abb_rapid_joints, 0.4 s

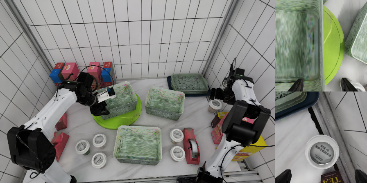R joints -29 113 100 -57 -2 -5, 399 -520 128, 29 -13 -95, -40 -92 0, 92. L joints -15 98 91 -65 24 53, 347 142 188, 14 -47 -87, -95 -32 2, 56. Camera -94 -15 818, 66 -2 -75, -6 -100 -2
T_ROB_R: MoveAbsJ [-29.3,113.2,99.6,-57.1,-1.8,-5.3], vmax, fine, tool0;
T_ROB_R: g_MoveTo 92.2;
T_ROB_L: MoveAbsJ [-14.9,98.4,90.9,-65.4,24.1,52.5], vmax, fine, tool0;
T_ROB_L: g_MoveTo 55.8;

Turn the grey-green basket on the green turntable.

T_ROB_L: MoveAbsJ [-14.8,98.3,87.2,-62.4,24.2,53.0], vmax, fine, tool0;
T_ROB_L: g_MoveTo 55.2;
